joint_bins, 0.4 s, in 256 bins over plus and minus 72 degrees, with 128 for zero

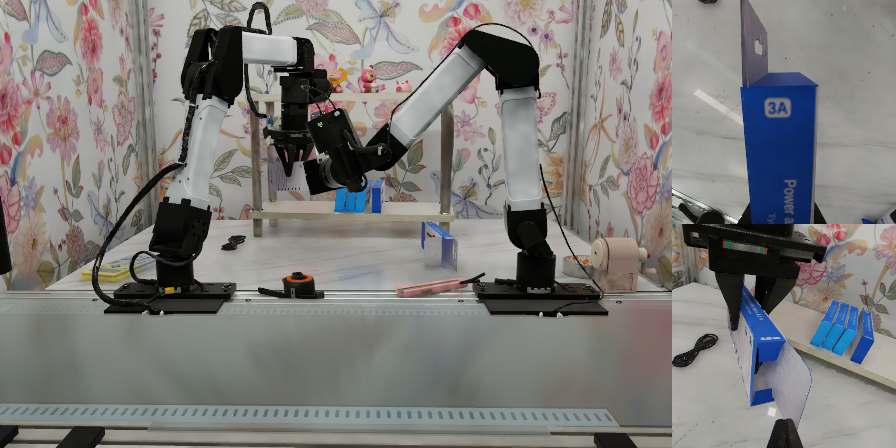R joints 83 96 49 23 67 11, 205 57 191, 96 25 -15, 27 -94 19, 0. L joints -30 110 110 -89 -3 -68, 315 132 186, 4 4 -100, 61 -80 -1, 21. Camera -1071 -17 333, 98 4 -19, 4 -100 -1

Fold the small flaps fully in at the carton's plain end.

129 128 129 127 128 127 0 128 128 128 128 128 128 55
